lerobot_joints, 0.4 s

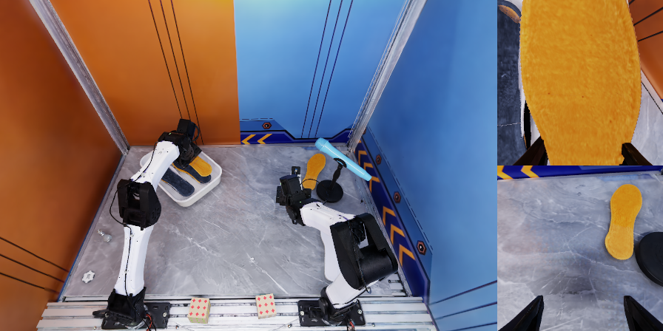R joints 19 93 47 0 22 17, 406 -229 89, 75 -15 -65, -15 -99 6, 78. L joints -13 140 135 -58 -11 -61, 572 202 118, 48 9 -87, 69 -65 32, 60. Camera -129 -56 878, 65 0 -76, -1 -100 -1
{"right_j1.pos": 19.3, "right_j2.pos": 93.1, "right_j3.pos": 47.2, "right_j4.pos": 0.4, "right_j5.pos": 22.3, "right_j6.pos": 17.0, "right_grip.pos": 85, "left_j1.pos": -13.2, "left_j2.pos": 140.4, "left_j3.pos": 135.4, "left_j4.pos": -57.6, "left_j5.pos": -10.5, "left_j6.pos": -60.6, "left_grip.pos": 65}

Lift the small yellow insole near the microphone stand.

{"right_j1.pos": 10.8, "right_j2.pos": 104.9, "right_j3.pos": 56.3, "right_j4.pos": -4.1, "right_j5.pos": 23.6, "right_j6.pos": 26.8, "right_grip.pos": 84, "left_j1.pos": -13.0, "left_j2.pos": 140.1, "left_j3.pos": 135.7, "left_j4.pos": -55.1, "left_j5.pos": -11.3, "left_j6.pos": -60.1, "left_grip.pos": 44}
